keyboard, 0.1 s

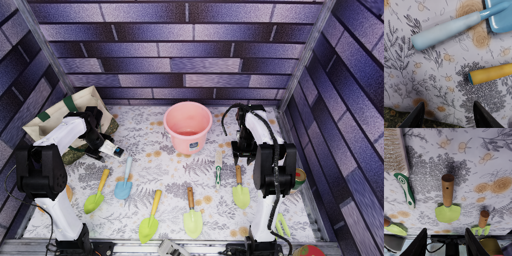R 205 771 453, -1 97 -24, 100 0 -2, 46. L -376 796 506, 9 100 4, -38 7 -92, 60. Camera 881, 0 77 64, 100 0 0

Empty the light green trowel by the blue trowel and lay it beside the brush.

esc
